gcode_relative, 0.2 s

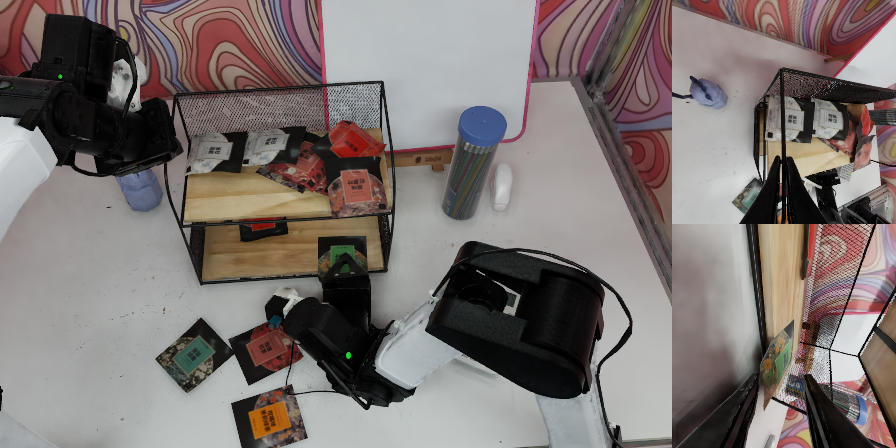R 311 -41 30, 94 -6 -34, 34 1 94, 45. L 394 182 241, 51 -32 -80, 0 -93 37, 4. Camera -120 -1 790, 57 -3 -82, -6 -100 -1

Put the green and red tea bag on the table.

T1 G91 G1 X0.7 Y-1.3 Z-0.5 A0.0 B0.0 C0.0 S46.4
T2 G91 G1 X0.0 Y0.0 Z0.0 A0.0 B0.0 C0.0 S0.0
